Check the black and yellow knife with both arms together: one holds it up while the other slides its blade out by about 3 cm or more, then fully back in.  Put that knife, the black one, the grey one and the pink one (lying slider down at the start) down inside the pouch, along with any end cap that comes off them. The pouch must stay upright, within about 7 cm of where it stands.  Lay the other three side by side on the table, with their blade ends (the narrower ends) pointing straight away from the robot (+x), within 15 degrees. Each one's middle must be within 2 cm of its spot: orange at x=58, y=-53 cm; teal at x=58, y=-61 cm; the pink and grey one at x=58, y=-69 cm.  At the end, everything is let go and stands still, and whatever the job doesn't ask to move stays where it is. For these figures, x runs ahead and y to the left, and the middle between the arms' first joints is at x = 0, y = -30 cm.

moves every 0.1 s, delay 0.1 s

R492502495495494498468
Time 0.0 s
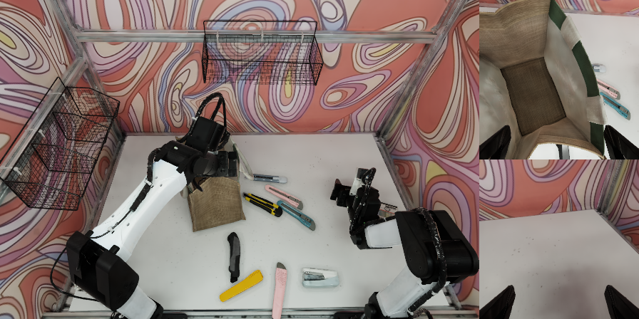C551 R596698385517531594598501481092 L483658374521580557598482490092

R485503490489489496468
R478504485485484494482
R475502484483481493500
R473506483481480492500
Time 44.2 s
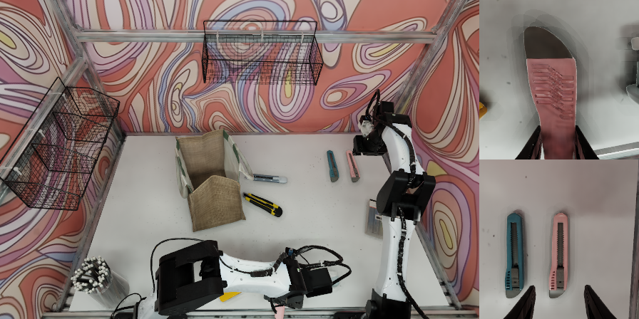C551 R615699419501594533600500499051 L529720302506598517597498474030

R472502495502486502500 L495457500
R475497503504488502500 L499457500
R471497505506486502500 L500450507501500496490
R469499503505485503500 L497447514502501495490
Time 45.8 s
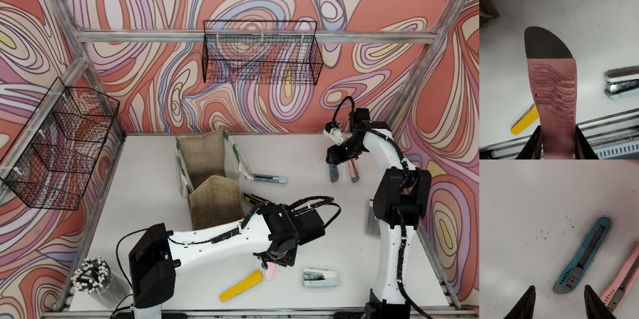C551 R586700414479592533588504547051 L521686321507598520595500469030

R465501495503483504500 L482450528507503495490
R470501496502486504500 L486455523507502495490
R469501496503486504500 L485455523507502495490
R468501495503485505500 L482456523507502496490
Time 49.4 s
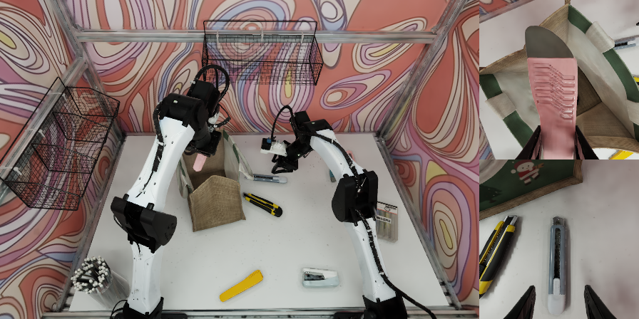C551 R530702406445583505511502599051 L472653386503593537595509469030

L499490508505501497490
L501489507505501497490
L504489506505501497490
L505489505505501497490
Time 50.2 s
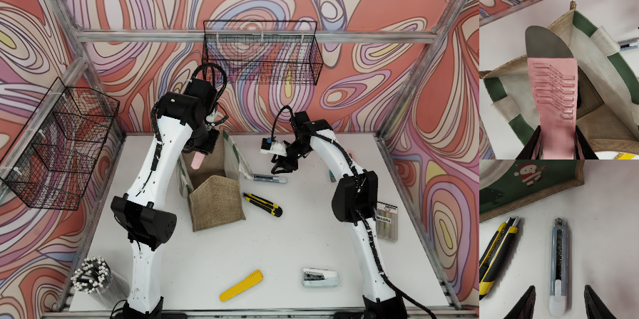C551 R530702406444583504511502599051 L472652387504592538594509468030

L502495502503500498490
L501495501
L500496499
L499495498
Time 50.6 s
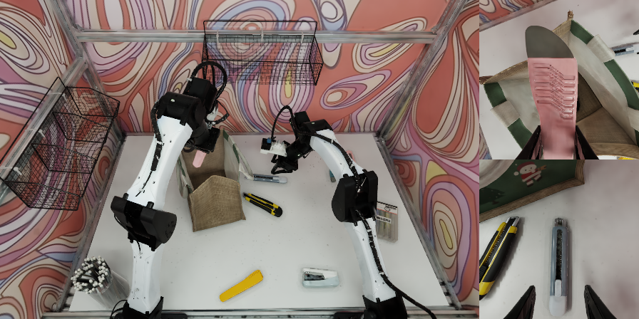C551 R530702406444583504511502599051 L472652388506592540595508468030

L499495497
L499496497
L499496497
L500497499
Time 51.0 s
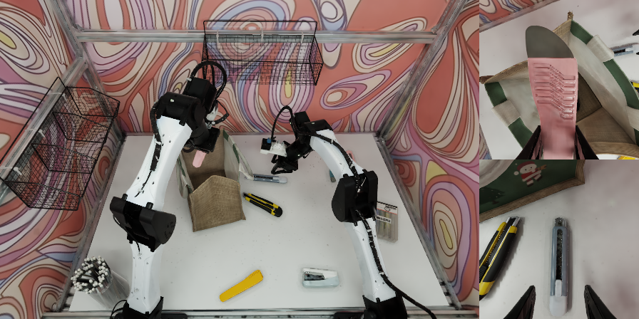C551 R530702406444583504511502599051 L472651388506591541595508468030

hold
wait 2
L502516501496498501490
L504531501492497502490
L504541501489496503490
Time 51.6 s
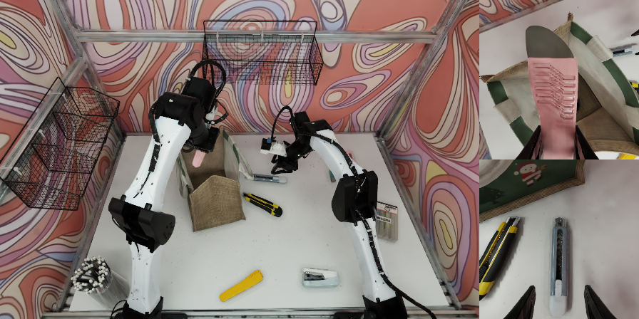C551 R530702406444583504511502599051 L472653388505592539595508469030

L505547501488495503490
L507551504488494503490
L508556504487494504490
L508560504486494504490
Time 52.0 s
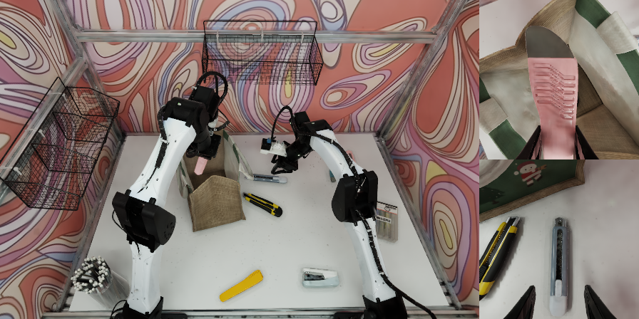C551 R530702406444583504511502599051 L473664387502595530596506473030

L507561503485494505490
L506557501486494505490
L506558499488495501490
L506559496491496497490
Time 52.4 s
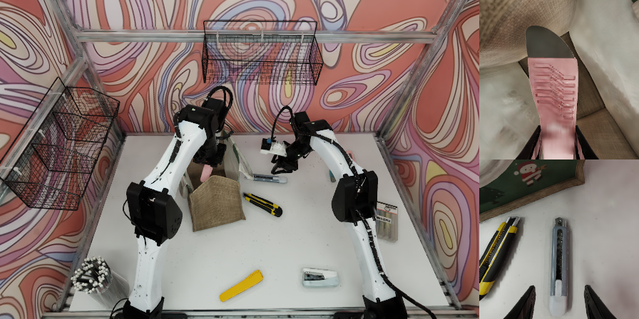C551 R530702406444583504511502599051 L475678388498598519597506478030

L506556495493497495490
L507547498497497491490
L509535503502497489490
L507530503503496488490
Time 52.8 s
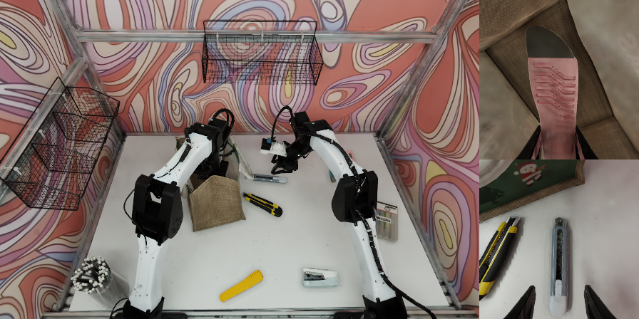C551 R530702406444583504511502599051 L476698385502600508598500479030

L505518504503497491490
L505516504502497492490
L505514503501498493490
L503517499500498494490
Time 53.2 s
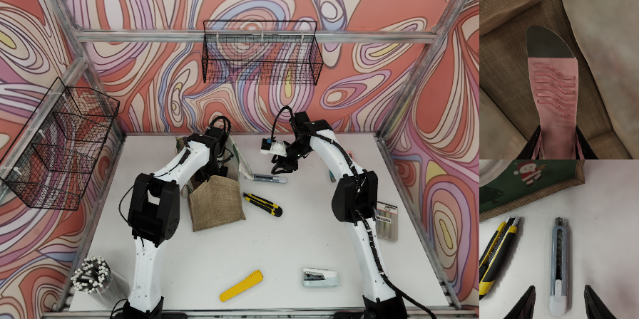C551 R530703406445583504511502599051 L478704385508599510598494481030

L500516497499498495490
L500511498499498496490
L500508498499498496490
L500508498499498497490
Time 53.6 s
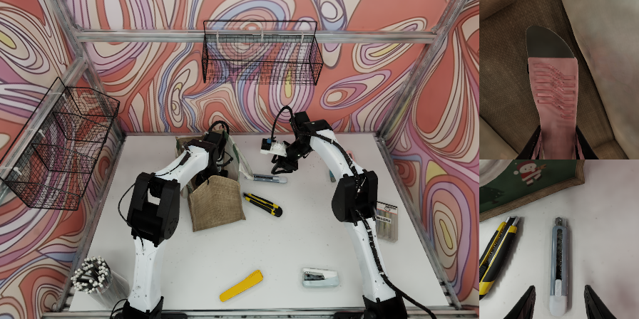C551 R530703406445583504511502599051 L479709386513599511598489482030

L499511495498498497490
L498511495497498498490
L498511495497499498490
L498510496498499498490
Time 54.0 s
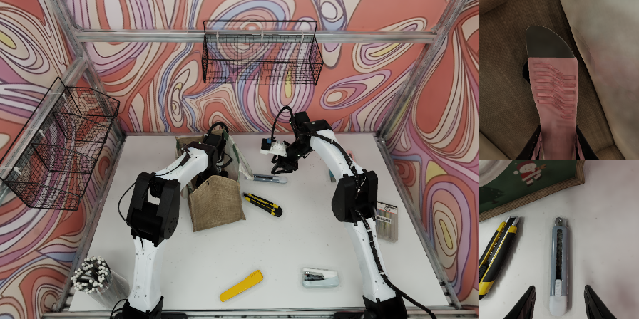C551 R530703406445583504511502599051 L479711386515598511598487483030

L498510495497499499490
L497508494497499499490
L498506494497499500490
L497506494497499500490
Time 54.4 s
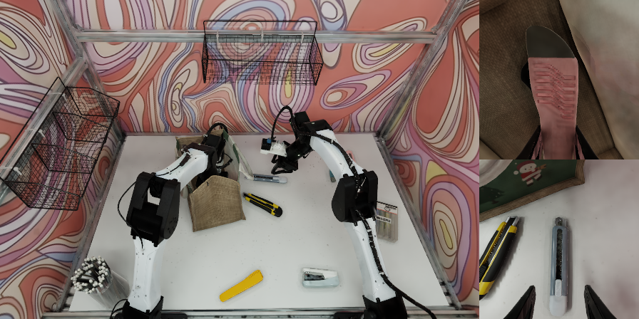C551 R530703406445583504511502599051 L479712386516598512598486483030

L497506493497499500490
L497505494497499500490
L498503496
L499501498
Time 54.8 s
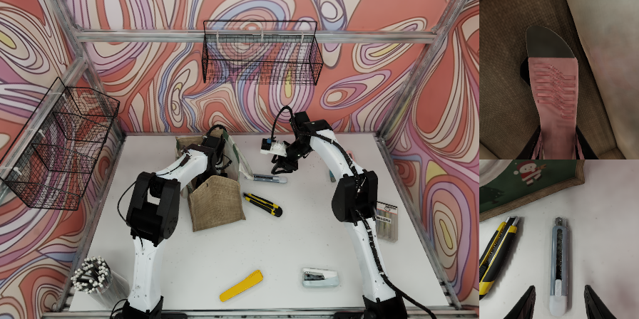C551 R530703406445583504511502599051 L478713385516598510598486484030

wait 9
R497507500 L500500500500500500515
R495514500500501500500 L500500500500500500515
R495512500 L498485501500501503513
R495502503 L497470503501502506500
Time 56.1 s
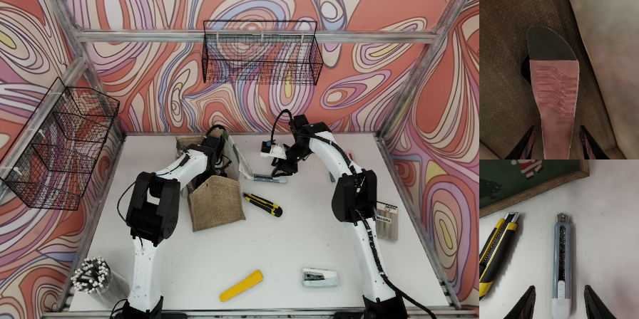C551 R531709404446584501511507599051 L478713384516598508598486484043

R494490506505501501500 L496458506503503508500
R493493506505501501500 L496450509505503510500
R492498503503501501500 L494450504504504512500
R491500503503501501500 L494451501503504513500
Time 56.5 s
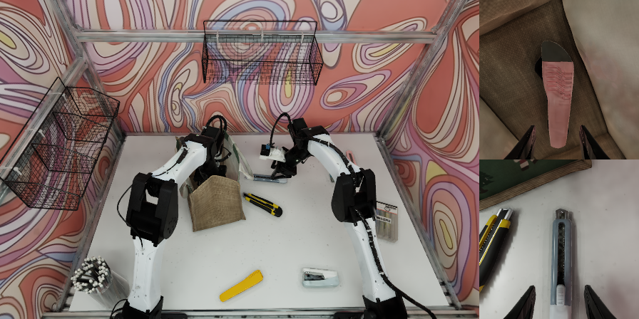C551 R530711405446584502511505599051 L477700387511599511598491484043

R490500504504501501500 L494451500503505513500
R490502504504501501500 L492454498502505513500
R491502504504501502500 L491460497501505514500
R491499505504501502500 L491466496502506511500
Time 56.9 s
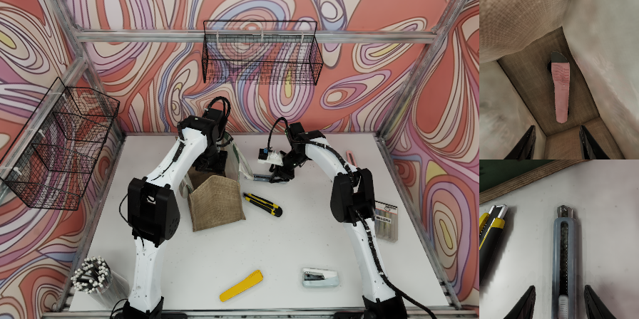C551 R529716404446584501511506599051 L476681389504598519598500482043

R492497506504501502500 L491470495504506508500
R492494507504501502500 L492471495506507505500
R492497505503501502500 L493460498511507503500
R493500503 L494447501516507501500
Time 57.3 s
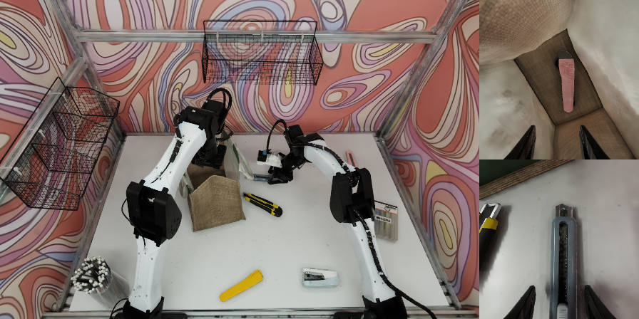C551 R528717405446584503512504599051 L475675387501598521597504477043

R493502502 L494442502517507500500
R493500502 L496453504515505500500
R493500502 L497462504512505500500
R494502501 L496471504510504501500
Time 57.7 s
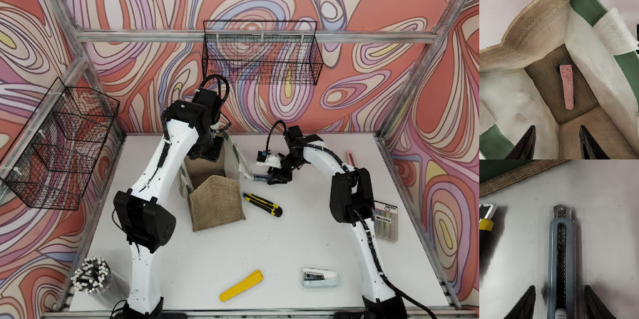C551 R527718405446584504512503599051 L474661386505594533596504473043

R494503500 L496472505510504501500
R495502500 L495471504510503501500
R494501501 L495470504510502500500
R494500501 L495472504510502500500
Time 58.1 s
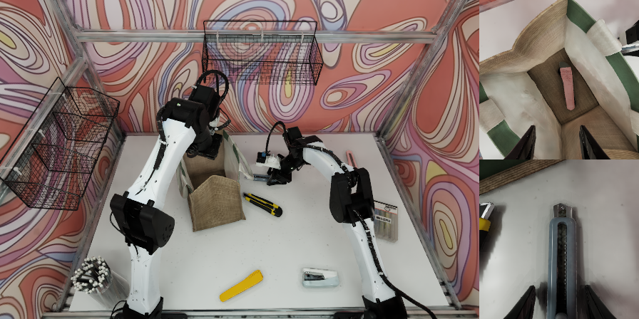C551 R527720405446584504512503599051 L474657387506593536595505471043

R494500501 L496474504509502500500
R495501501 L496476504508502501500
R495502501 L497477504508502500500
R495502500 L497480504507502500500
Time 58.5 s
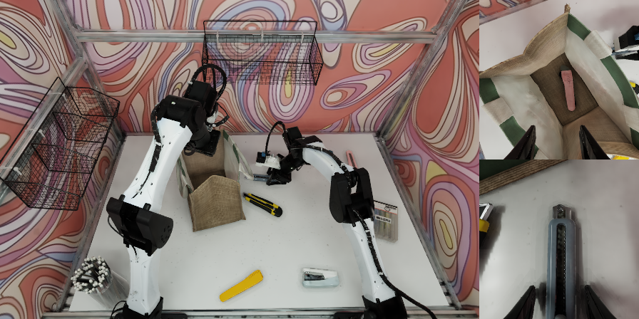C551 R527720405445584504512503599051 L473652387508591540595505470043

R495502500 L497486504506502501500
R495501500 L498487504506501501500
R495501500 L499487504506501501500
R495501500 L499487504506501501500
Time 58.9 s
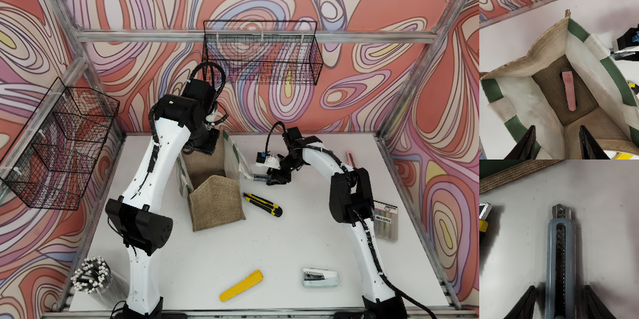C551 R527720405445584504512503599051 L473652387507591540595506469043

R496500500 L499487504506501501500
R498500500 L499487504506501501500
L499488504505501500500
L500490505505501500500
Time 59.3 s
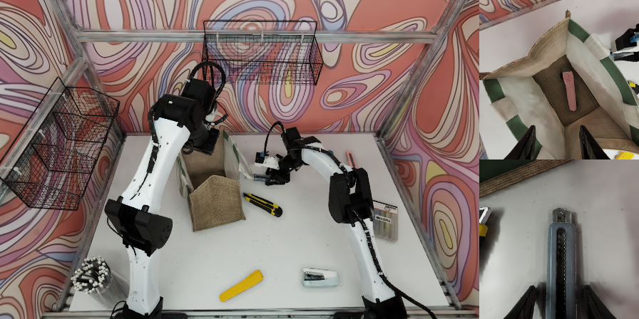C551 R526720405445583505512503599051 L472650387507590542595507469043

L500493504504500500500
L500498503
hold
L500503501
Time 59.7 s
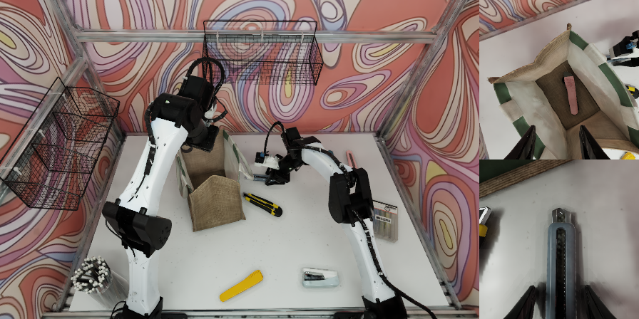C551 R526720405445583505512503599051 L472648388508588546595508469043

L501504500
L501504500
L501504500
L500504500
L500504500
L500504500
L501504500
L501504500
L500504500
L500504500
L500504500
L501502500
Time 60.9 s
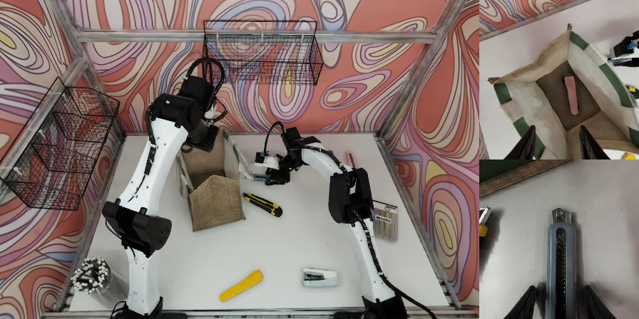C551 R526720405445583505512503599051 L472648388507589546595508469043

hold
hold
R500500500500500500460
R500500500500500500460
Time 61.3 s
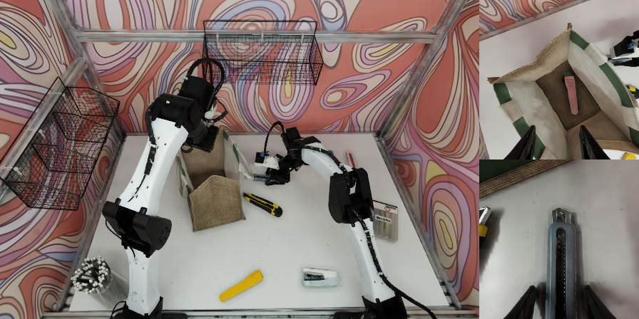C551 R526720406445583505512502599033 L472648388507589546595508469043

R500500499500500500467
R500500499500500500473
R500500499500500500473
R500500499500500499473
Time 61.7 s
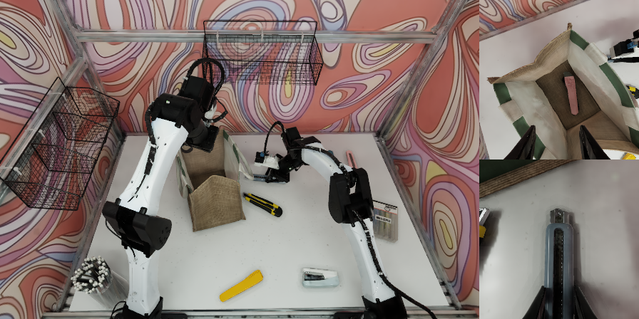C551 R526720406445583505512502599028 L472648388507589545595508469043

R504478498
R509455498
R513441488500497499490
R515432481503493500490
R516445468504488501490
R515456460505484502490
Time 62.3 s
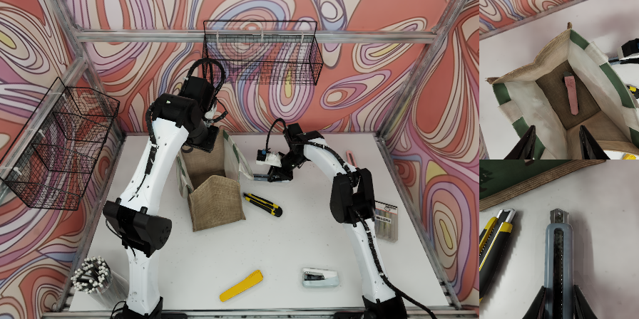C551 R529712400447585499508507599028 L472649388507589545595508469043

R511469457505482503490
R504475473506486504490
R503479474507485504490
R504478472508484505490
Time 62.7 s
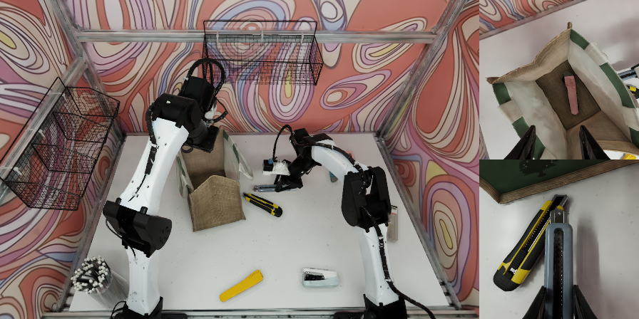C551 R532711387448585489495510599028 L472649388507589545595508469043

R506477464508482505490
R502473478509486506490
R501474479510485506490
R502478475509484506490
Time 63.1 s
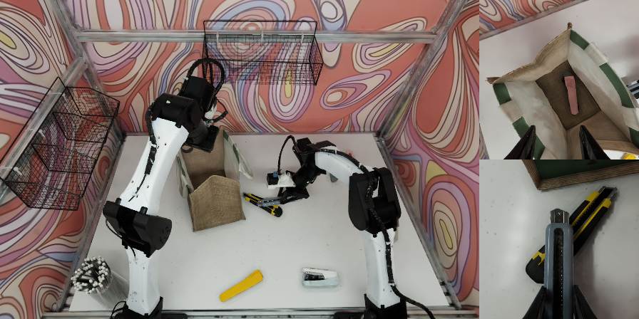C551 R535711376449584482481510598028 L472649388507589545595508469043

R505482464508482505490
R502480475508486505490
R500481475508484506490
R500483474508483506490
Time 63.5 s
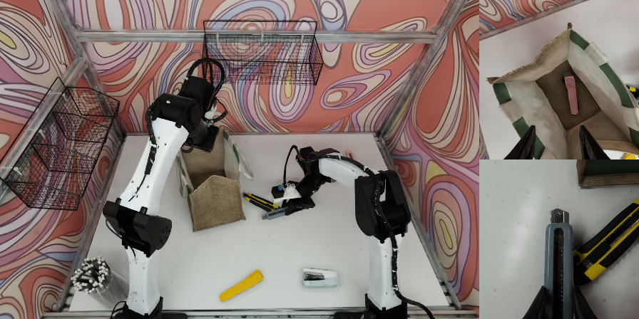C551 R538712365451584475468509594028 L472649388507589545595508469043

R502486468507481505490
R500484478506486505490
R498489488507490505490
R498495494506494504490
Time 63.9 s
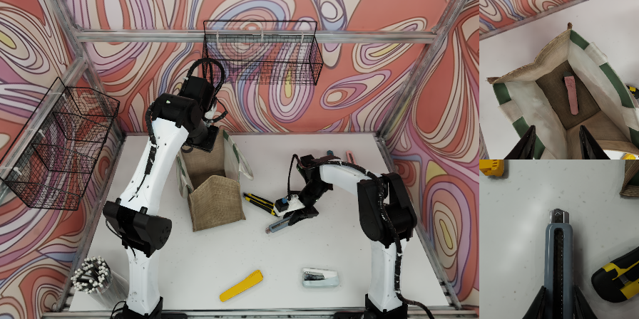C551 R539714356453583469455508589028 L472649388507589545595508469043

R498499494506495503490
R497498497506496503490
R496496500506496503490
R495491502506497503490
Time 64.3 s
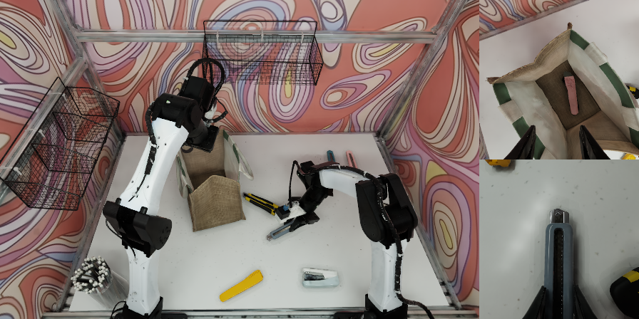C551 R540718352454583468453508588028 L472649388507589545595508469043

R496491504506498503490
R496493504505498503490
R496494503505498503490
R496495504504498503490
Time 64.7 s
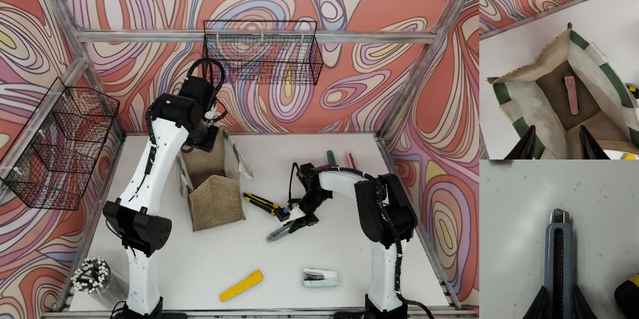C551 R540720353453583469452506588028 L472649388507589545595508469043

R496496503504498502490
R497495503503498502490
R497495503503498502490
R497495503503498502490
R497495503503499502490
R497495503503499502490
R497495503503499502490
R497495503503499502490
R497495503503499502490
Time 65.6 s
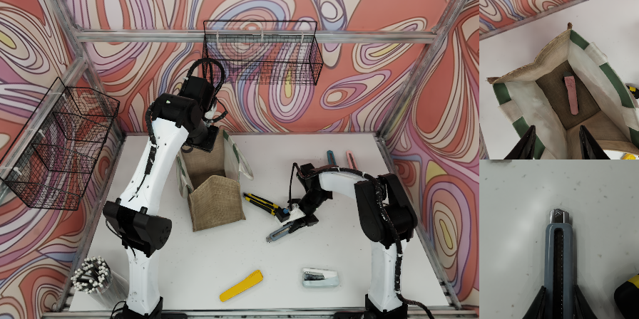C551 R539720353453583470452505588028 L472649388507589545595508469043

R497496503
R498496502
R499496500
R500496499
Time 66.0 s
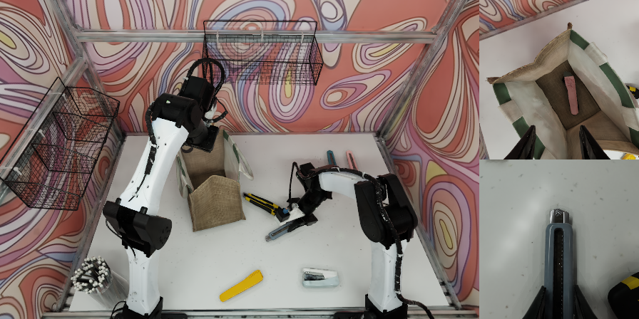C551 R538720354452583471451501587028 L472649388507589545595508469043

R501496498
R501497498
R501498498
R501499497
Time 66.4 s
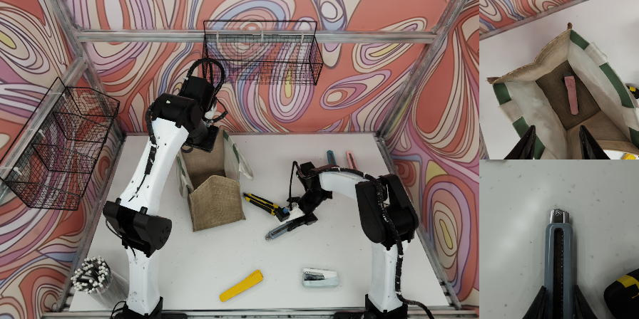C551 R538719354452583472451500587028 L472649388507589545595508469043

R501499497
R501499497
R501499498
hold
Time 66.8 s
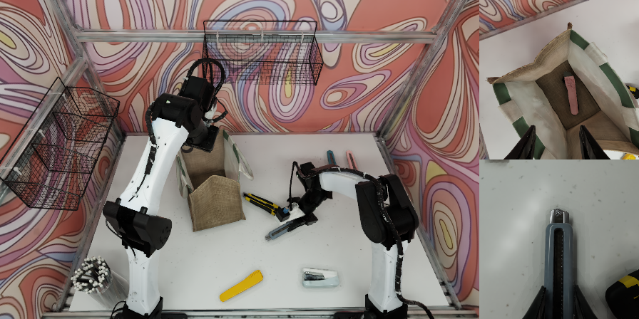C551 R539719353452583471451501587028 L472649388507589545595508469043

hold
hold
hold
hold
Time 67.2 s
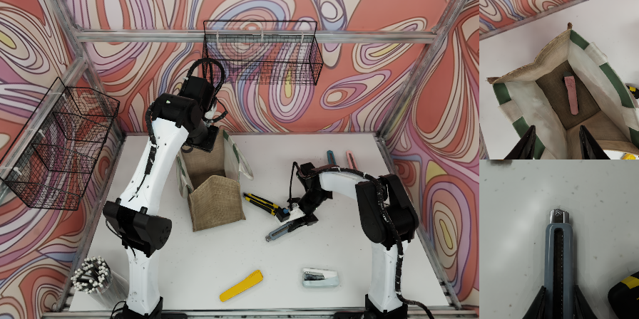C551 R539719353452583471451502587028 L472649388507589545595508469043

R500500501500500500523
R500500501500500500523
R500500501500500500520
hold
R500500502
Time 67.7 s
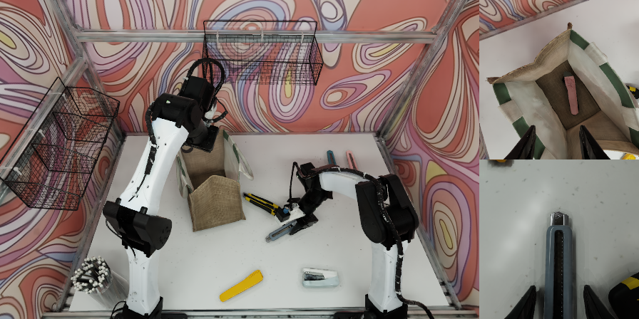C551 R539719353452582470451502587049 L472649388507589545595508469043

R500500502
R504477504
R509454506
R500452493502500497506
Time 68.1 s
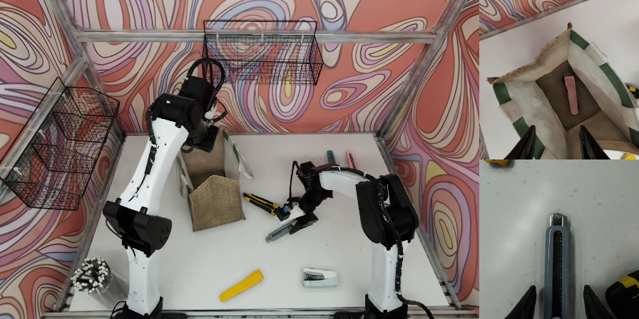C551 R538714354451582471451502587049 L472649388507589545595508469043

R492462477502500495506
R488482464500500493500
R482500458498501490500
R481509461499503490500
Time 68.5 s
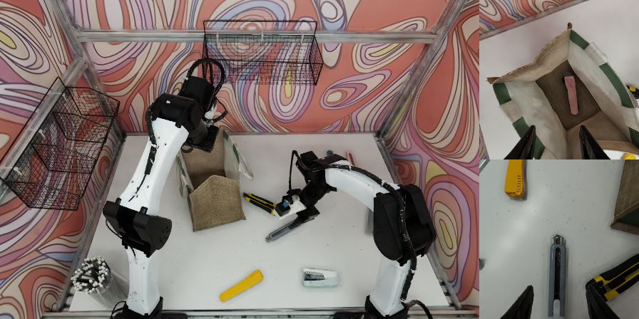C551 R533701347453584474449498586055 L472649388507589545595508469043

R479511466501504490500
R483509480503504492500
R482508483505505493500
R480509482505505493500
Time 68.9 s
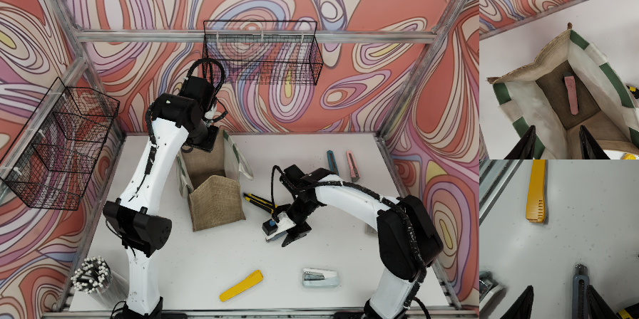C551 R526702335459587473449503586055 L472649388507589545595508469043

R477510475506505492500
R480508481505504494500
R480508483506505494500
R479508482506506494500
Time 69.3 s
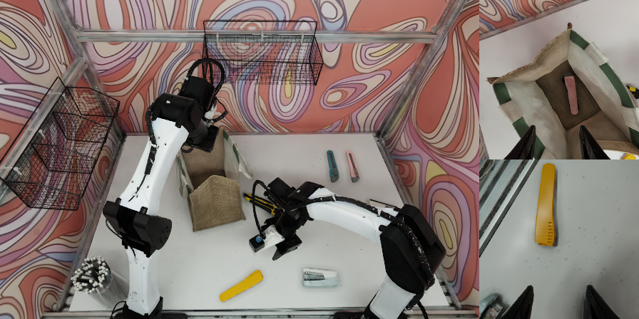C551 R519702326465590474448504585055 L472649388507589545595508469043

R477508478507506494500
R479507481506505495500
R482507487506506495500
R484507492506506496500
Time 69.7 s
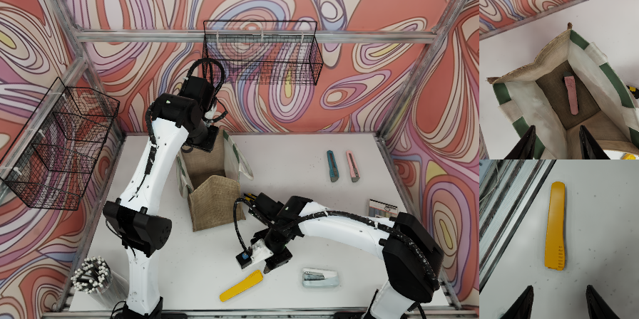C551 R512703316470593477449505586055 L472649388507589545595508469043

R485507494506505497500
R484506495505504498500
R486505498505504498500
R486505501505504499500
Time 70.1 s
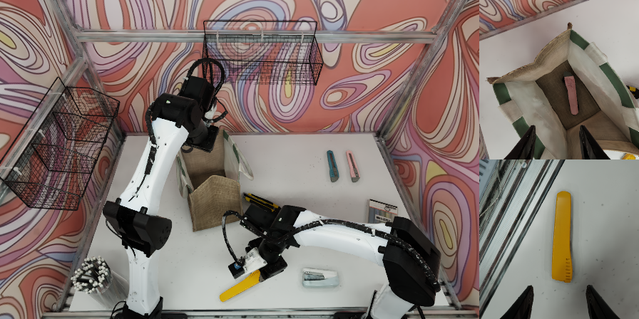C551 R510703311473594479451505587055 L472649388507589545595508469043

R486505502505503499500
R487506502505503499500
R487507502504502499500
R488508501504502499500
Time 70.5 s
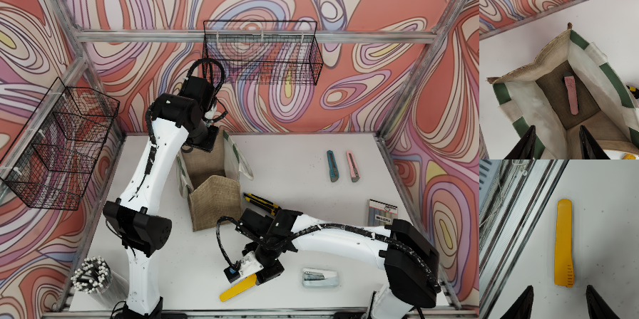C551 R507702309473594481451504587055 L472649388507589545595508469043

R489509503504502499500
R491510505504502499500
R492510507503502499500
R492509508503502499500
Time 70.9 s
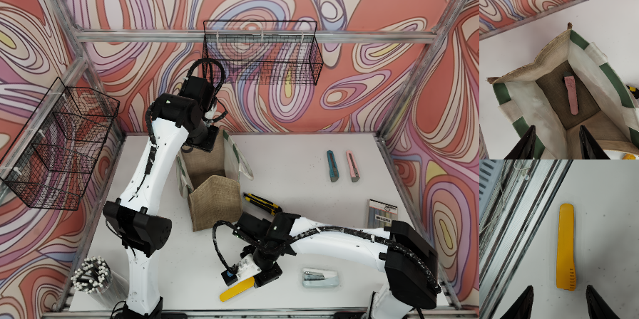C551 R507702308474595482452504588055 L472649388507589545595508469043

R492509507503501500500
R493509507503501500500
R494508506503501500500
R496505504
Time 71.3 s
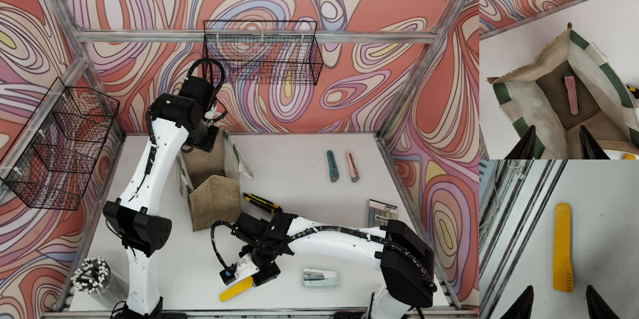C551 R506704309474595483453503588055 L472649388507589545595508469043

R497502502
hold
hold
hold
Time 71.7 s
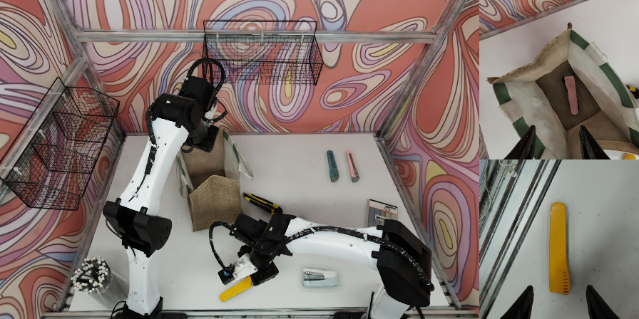C551 R505705310474595485453501588055 L472649388507589545595508469043

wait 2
R498513497
R495523495
R494530493
R496529493
